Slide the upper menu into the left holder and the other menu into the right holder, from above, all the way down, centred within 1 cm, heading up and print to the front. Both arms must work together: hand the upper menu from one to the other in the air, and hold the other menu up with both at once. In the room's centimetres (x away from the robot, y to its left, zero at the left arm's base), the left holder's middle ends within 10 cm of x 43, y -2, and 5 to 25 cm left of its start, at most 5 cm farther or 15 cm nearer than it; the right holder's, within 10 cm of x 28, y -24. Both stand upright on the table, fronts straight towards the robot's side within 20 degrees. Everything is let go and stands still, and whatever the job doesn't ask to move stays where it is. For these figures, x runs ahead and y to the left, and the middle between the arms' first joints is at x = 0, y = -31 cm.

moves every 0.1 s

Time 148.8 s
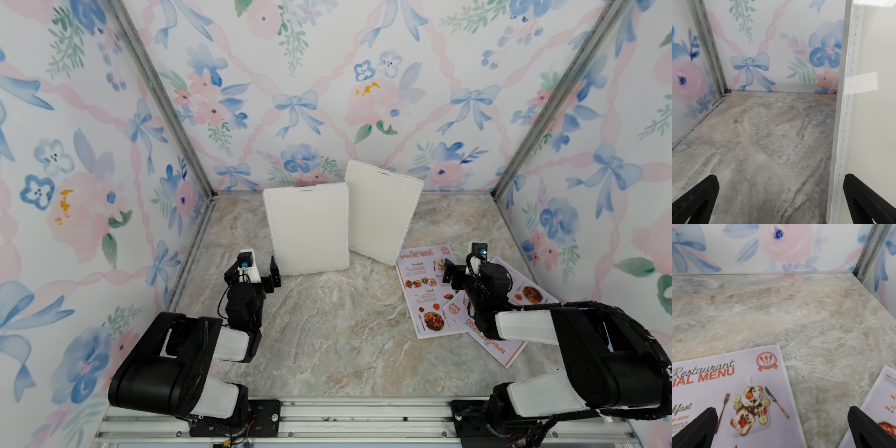C551 R599679361511542590599494490093 L444668355486517598599503514092

R500501496497499499500
R500503491494497498500
R499505482489494497500
R499506475485491495500
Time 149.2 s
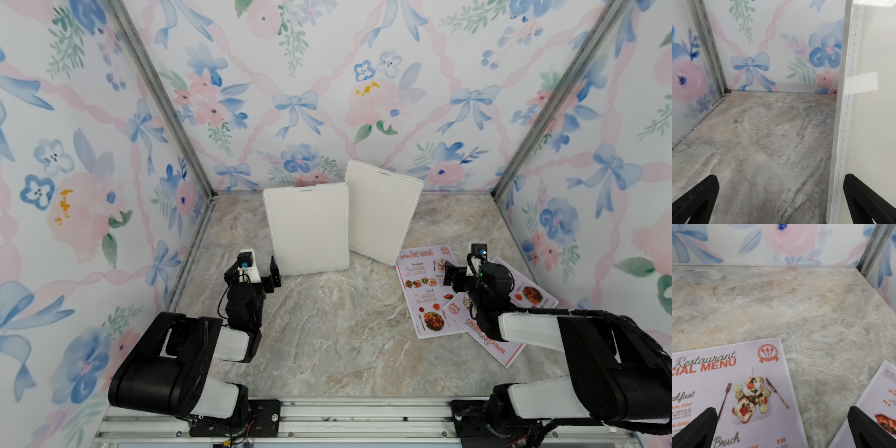C551 R599679359510545589599492493093 L444668355486517598599503514092

R499512467480489494500
R498518461475487493500
R497522457472486493460
R497521457471486493460
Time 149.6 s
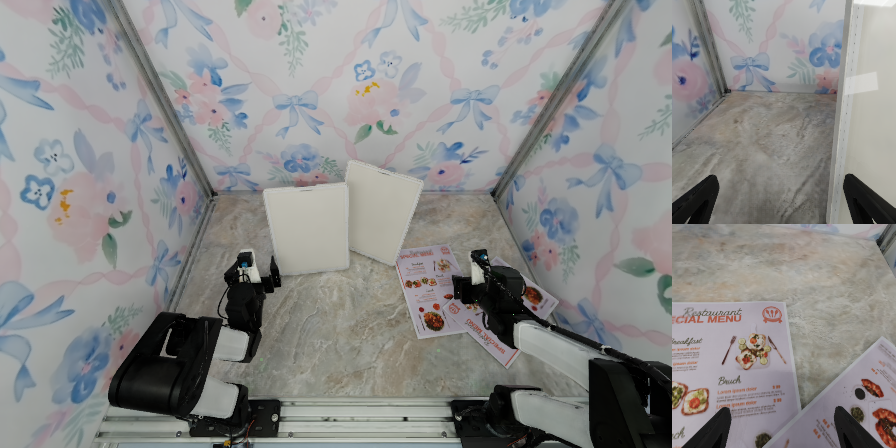C551 R599681347504562578599486506064 L444668355486517598599503514092

R497516457472485494460
R497513456473485494478
R498511454473485494488
R497510452473484495500
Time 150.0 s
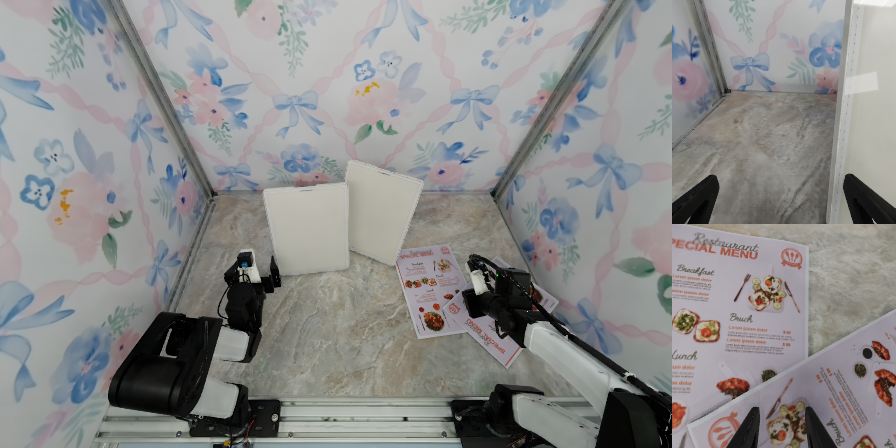C551 R599685336500579561596483522033 L444668355486517598599503514092

R498508452473484495500
R498506451473484495500
R498504451473484495500
R498502454475485496500
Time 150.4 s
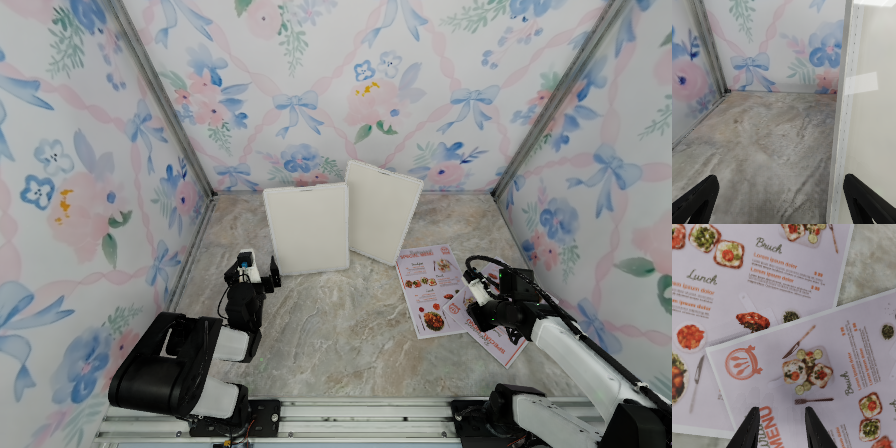C551 R599687323498592540591485539033 L444668355486517598599503514092

R499501463480489497500
R500500467482490497500
R501499471483491497500
R502498475484492497500
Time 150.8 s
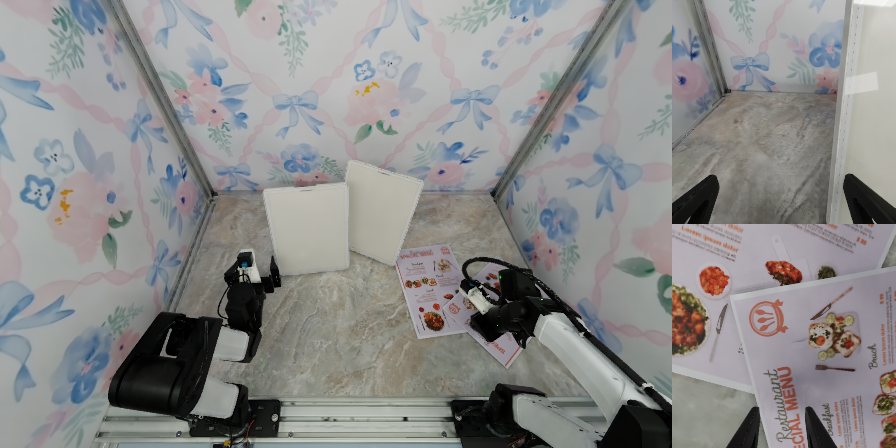C551 R599687315497597525586490550033 L444668355486517598599503514092

R502498478486493498500
R502498480487493498500
R502497482487493498500
R502497483487493497500
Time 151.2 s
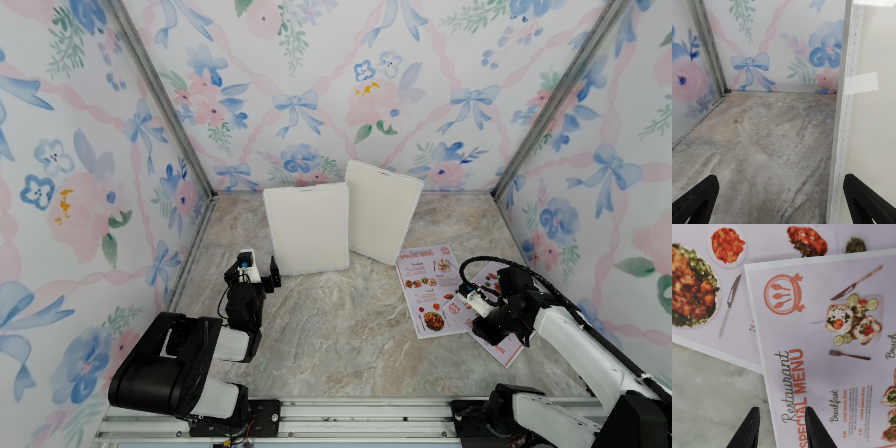C551 R599687311497599516583494555033 L444668355486517598599503514092

R502497483487493497500
R502497485489495498500
R501496487489495498500
R501496489489494498500
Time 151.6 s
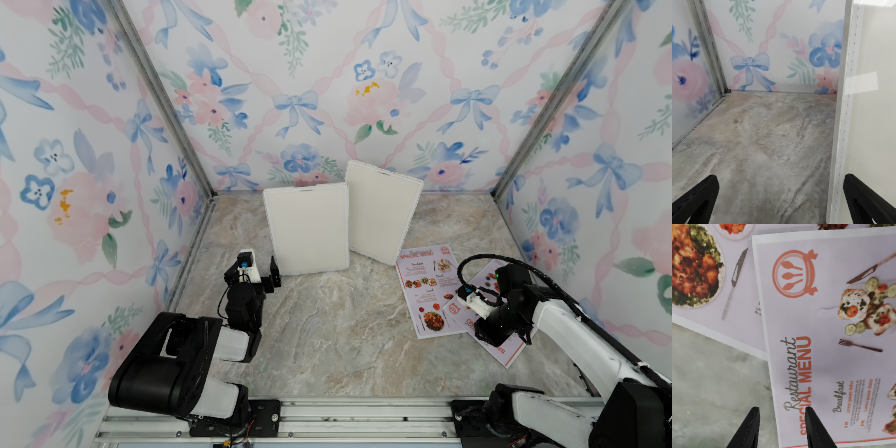C551 R600687309499600506581497559033 L444668355486517598599503514092

R500495491491495499500
R500496491493496499500
R499496492495497499500
R499496492495497499500
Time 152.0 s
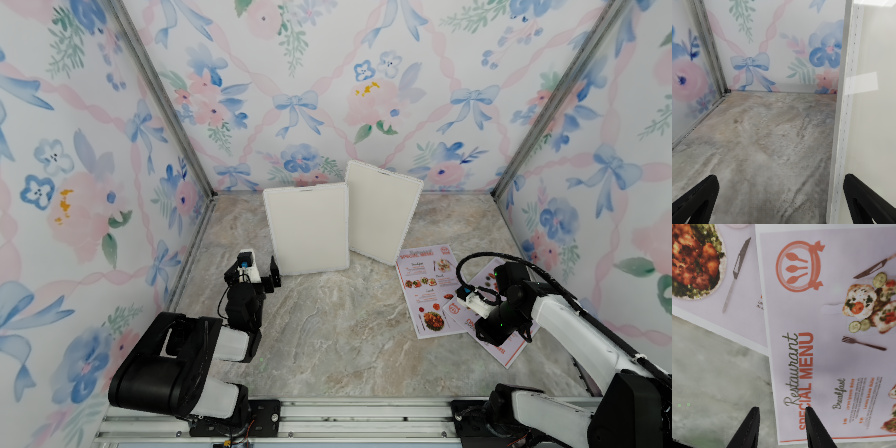C551 R601687308500600503580498560032 L444668355486517598599503514092

R499496493496497500500
R499496493496498500500
R499497495496498500500
R499498496
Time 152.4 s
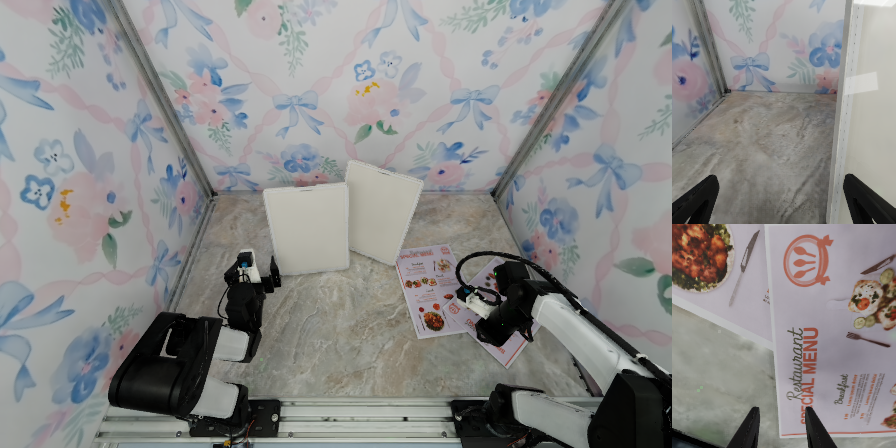C551 R600686307500600500578500562032 L444668355486517598599503514092

R499499497
hold
hold
hold
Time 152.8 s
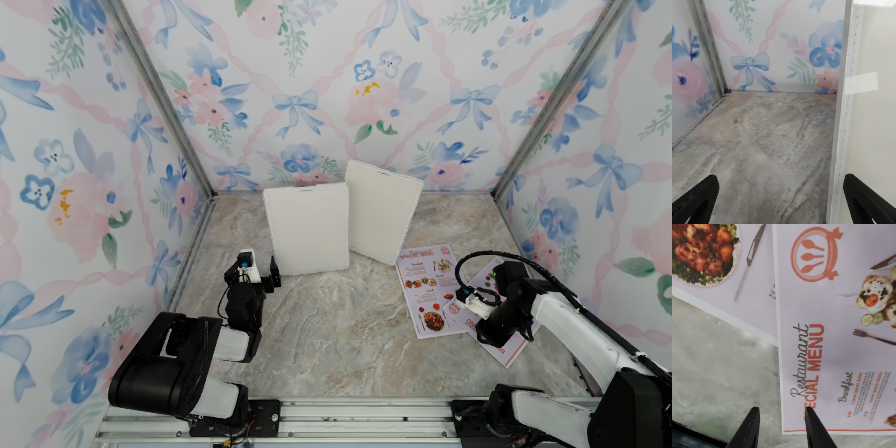C551 R600686306500600498578501563032 L444668355486517598599503514092

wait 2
R502505500
R504510498502499500500
R505516497
R504520496
R504519498
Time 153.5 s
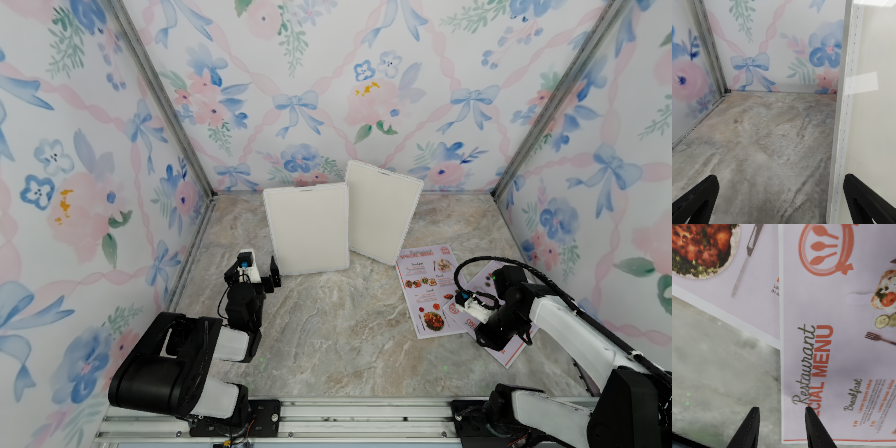C551 R601690305500600499577501564032 L444668355486517598599503514092

R504516500
R503517500
R502518500
R502519500
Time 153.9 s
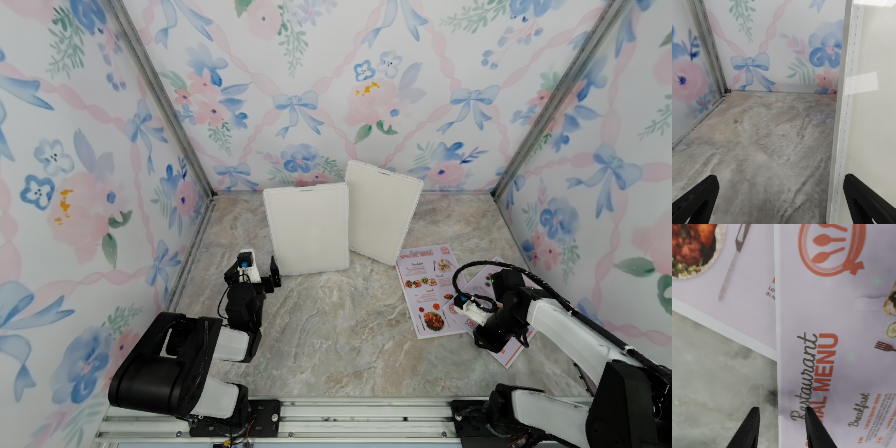C551 R601693305500600499576500565032 L444668355486517598599503514092

R502516500
R502513500
R502511499
R502511498
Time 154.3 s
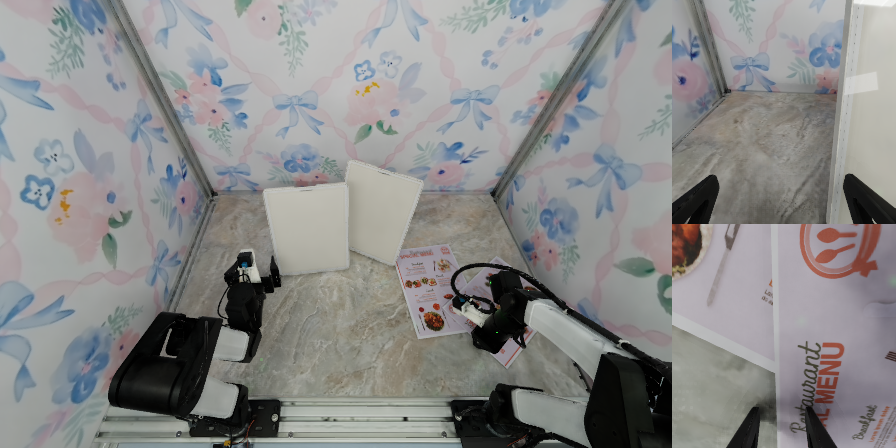C551 R601695305500600500576500565032 L444668355486517598599503514092

R502511498
R502511498
R501511497500501500467
R501512497500501500467
